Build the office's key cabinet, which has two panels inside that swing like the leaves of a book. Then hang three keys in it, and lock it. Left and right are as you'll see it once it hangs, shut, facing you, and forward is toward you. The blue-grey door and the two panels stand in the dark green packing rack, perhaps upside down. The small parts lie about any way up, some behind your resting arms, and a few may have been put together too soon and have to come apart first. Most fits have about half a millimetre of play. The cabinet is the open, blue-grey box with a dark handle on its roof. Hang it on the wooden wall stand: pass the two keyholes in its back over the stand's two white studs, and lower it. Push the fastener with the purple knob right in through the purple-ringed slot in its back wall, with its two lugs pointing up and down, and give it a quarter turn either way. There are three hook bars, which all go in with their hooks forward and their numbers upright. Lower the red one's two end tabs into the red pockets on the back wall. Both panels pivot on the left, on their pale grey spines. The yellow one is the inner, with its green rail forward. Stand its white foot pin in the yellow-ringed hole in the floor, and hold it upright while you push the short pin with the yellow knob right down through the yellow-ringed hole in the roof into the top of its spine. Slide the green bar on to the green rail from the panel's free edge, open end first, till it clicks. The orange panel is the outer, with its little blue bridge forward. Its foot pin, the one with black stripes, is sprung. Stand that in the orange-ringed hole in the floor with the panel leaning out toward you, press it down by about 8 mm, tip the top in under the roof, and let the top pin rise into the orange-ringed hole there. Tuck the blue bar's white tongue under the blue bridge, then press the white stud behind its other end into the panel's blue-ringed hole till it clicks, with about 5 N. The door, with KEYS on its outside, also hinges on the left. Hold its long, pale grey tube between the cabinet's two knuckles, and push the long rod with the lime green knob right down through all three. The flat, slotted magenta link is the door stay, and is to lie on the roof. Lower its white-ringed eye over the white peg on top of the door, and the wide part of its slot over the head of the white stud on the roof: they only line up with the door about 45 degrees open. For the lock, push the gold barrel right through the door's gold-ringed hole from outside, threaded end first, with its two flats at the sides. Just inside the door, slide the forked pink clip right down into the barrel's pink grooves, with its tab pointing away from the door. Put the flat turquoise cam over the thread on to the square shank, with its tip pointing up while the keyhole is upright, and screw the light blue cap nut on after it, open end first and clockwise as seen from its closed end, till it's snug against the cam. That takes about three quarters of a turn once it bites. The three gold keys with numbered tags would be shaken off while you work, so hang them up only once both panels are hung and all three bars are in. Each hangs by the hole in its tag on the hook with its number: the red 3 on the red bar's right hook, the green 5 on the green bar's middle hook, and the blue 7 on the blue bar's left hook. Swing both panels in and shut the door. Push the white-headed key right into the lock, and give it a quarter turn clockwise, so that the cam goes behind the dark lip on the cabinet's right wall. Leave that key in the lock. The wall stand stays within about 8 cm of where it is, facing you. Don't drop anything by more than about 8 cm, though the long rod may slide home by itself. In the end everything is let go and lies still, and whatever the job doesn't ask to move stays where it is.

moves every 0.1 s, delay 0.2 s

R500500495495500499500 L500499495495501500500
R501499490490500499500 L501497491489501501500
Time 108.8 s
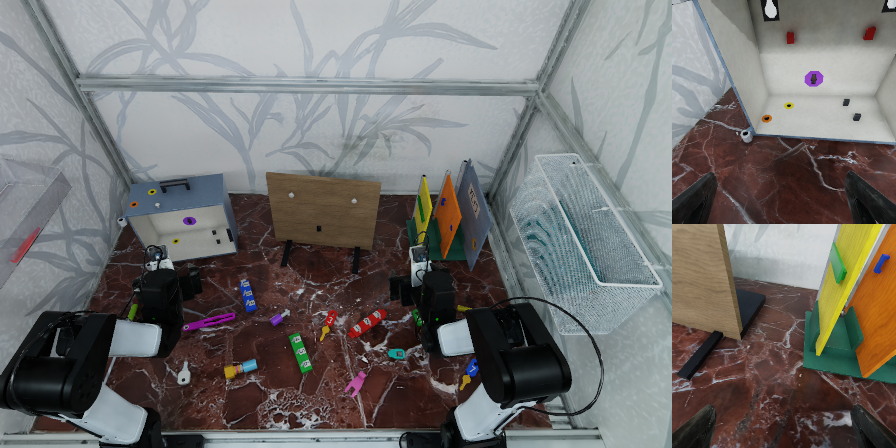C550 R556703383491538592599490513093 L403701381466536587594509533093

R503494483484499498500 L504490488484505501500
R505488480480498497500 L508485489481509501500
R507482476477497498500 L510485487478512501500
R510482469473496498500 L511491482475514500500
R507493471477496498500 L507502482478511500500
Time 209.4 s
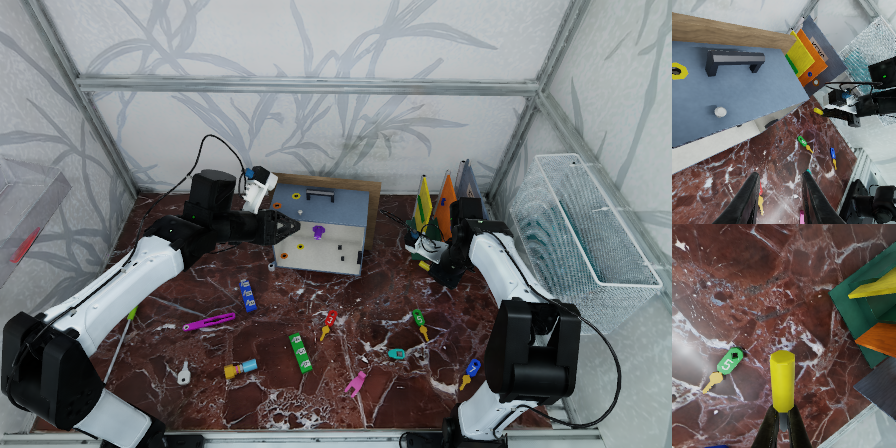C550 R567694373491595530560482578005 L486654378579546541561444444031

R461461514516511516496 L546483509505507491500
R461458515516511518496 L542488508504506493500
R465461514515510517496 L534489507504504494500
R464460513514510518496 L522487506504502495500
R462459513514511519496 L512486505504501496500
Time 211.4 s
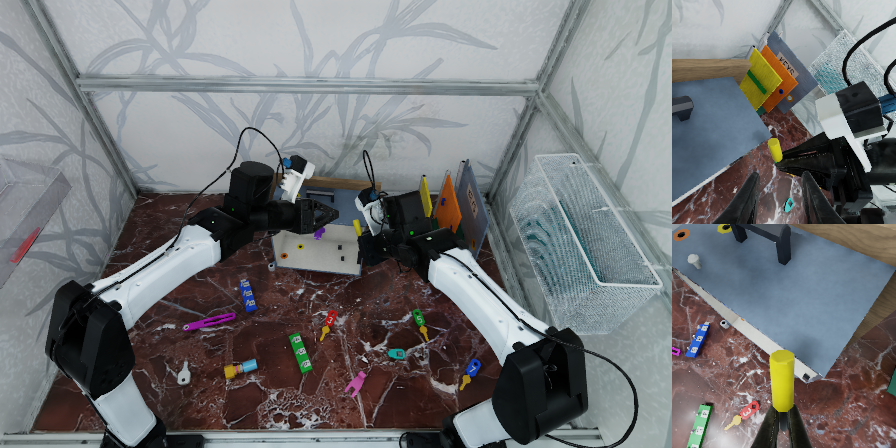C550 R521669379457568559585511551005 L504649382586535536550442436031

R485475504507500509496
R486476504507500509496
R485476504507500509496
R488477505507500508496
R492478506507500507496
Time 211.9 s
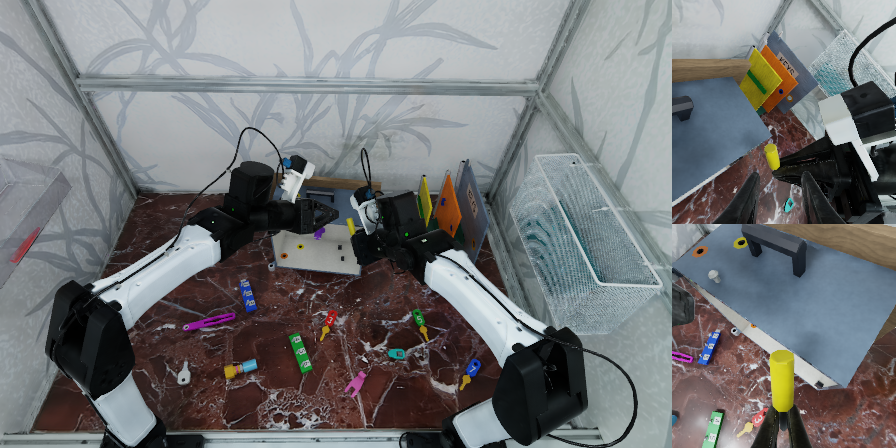C550 R516668378453566559585514551005 L504649382586535536550442436031

R494479506507500506496
R495479506507500506496
R495479506507500506496
R495479506507500506496
R496481505506500505496
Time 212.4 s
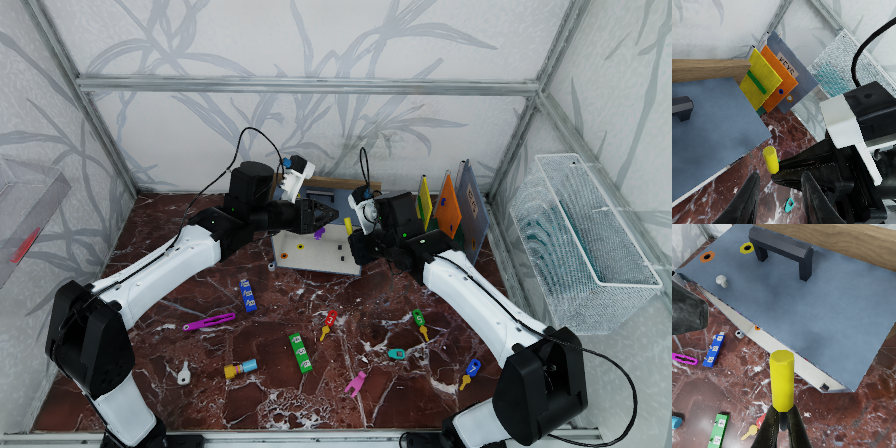C550 R515667379453565560585515551005 L504649382586535536550442436031

R497484503505500504496
R498487502504500503496
R499490501503500502496
R500494500
R500498500
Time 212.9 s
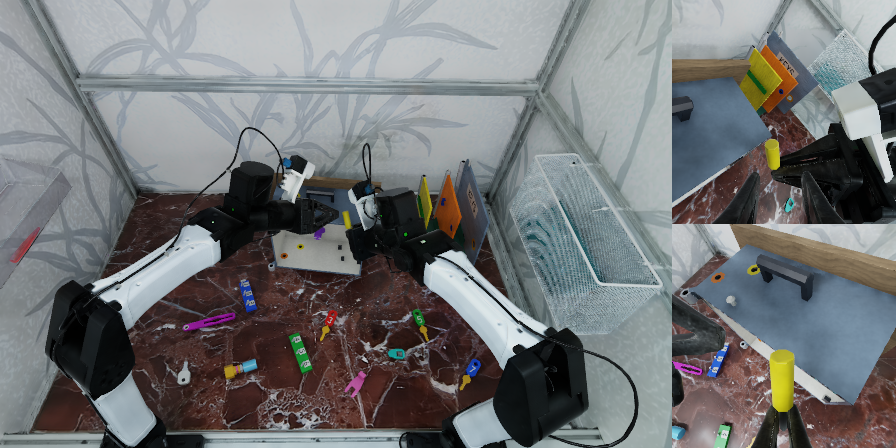C550 R514663380450560563584516552005 L504649382586535536550442436031

hold
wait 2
L505504504
L510507508500501499500
L514508510
L516502510
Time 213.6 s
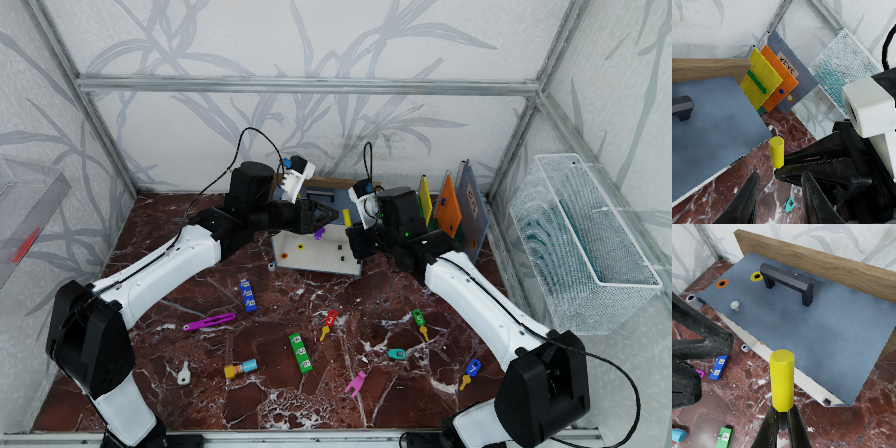C550 R514662380450559563584516552005 L505652383586537535551441437031

L515492508503500497500
L512483507505500496500
L510481508505499496500
L510484508504499496500
L511488508503499497500
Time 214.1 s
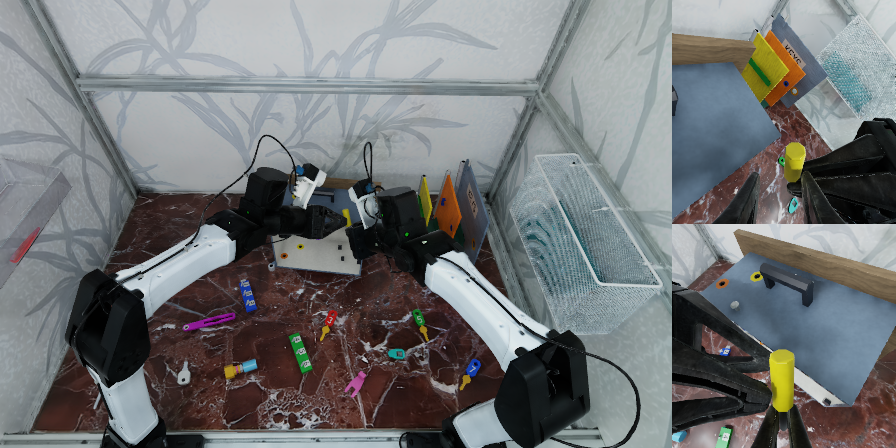C550 R514662380450559563584516552005 L509657384586539533551441437031

L511490507502499497500
L510489507502499497500
L507487506502499496500
L505486505503499496500
L503485504503499496500
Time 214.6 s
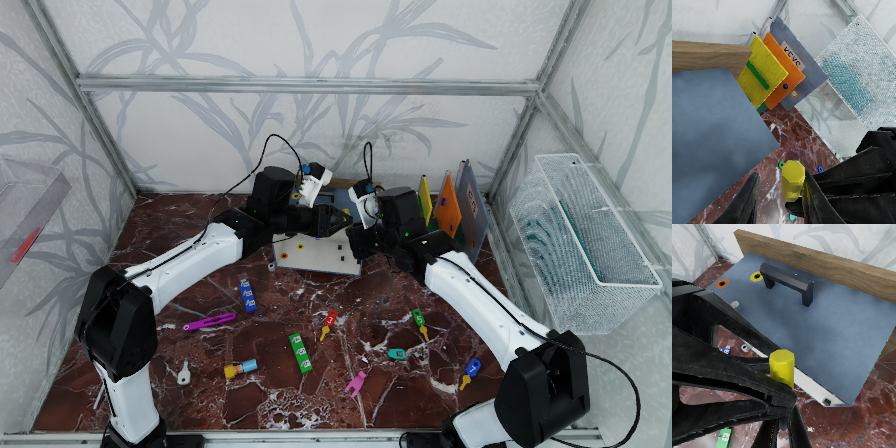C550 R514662380450559563584516552005 L512658386586539533551442437031

L503486504503499497500
L503487504502499497500
L503487503502499497500
L503488503502499497500
L502492502
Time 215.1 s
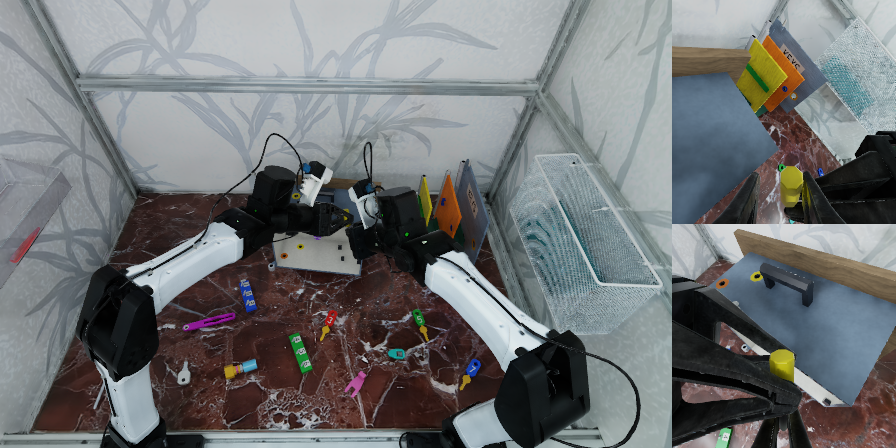C550 R514662380450559563584516552005 L513656386586537534550442436031

L501495501
hold
hold
L500500500500500500469
L500500500500500500469
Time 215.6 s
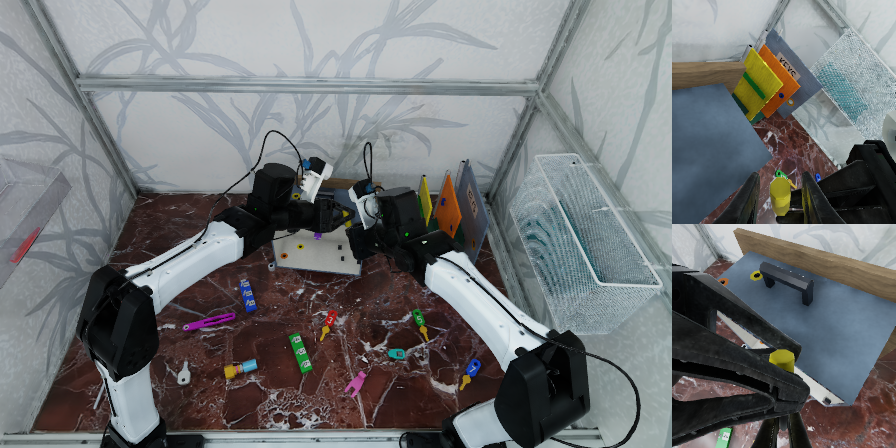C550 R514662380450559563584516552005 L513654387587535535549441436031

L500500500500500500489
L500500500500500500489
L500500500500500500489
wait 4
R500500500500500500514
R500500500500500500514
R500500500500500500511
hold
